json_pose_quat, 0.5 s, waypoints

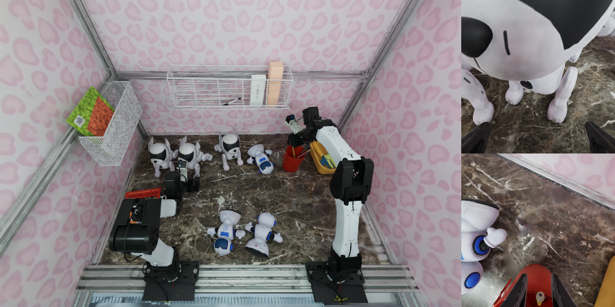R 546 -217 136, 45 25 -86, 47 -88 -1, 26. L 383 296 69, 86 -6 -51, -8 -100 -3, 97. Camera -116 70 884, 62 2 -79, 1 -100 -1
{"right": {"position": [0.546, -0.217, 0.136], "rotation": [0.069, -0.936, -0.231, -0.257], "gripper": 0.026}, "left": {"position": [0.383, 0.296, 0.069], "rotation": [0.007, 0.868, -0.045, 0.495], "gripper": 0.097}}

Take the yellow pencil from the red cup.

{"right": {"position": [0.546, -0.218, 0.133], "rotation": [0.064, -0.937, -0.229, -0.254], "gripper": 0.000}}
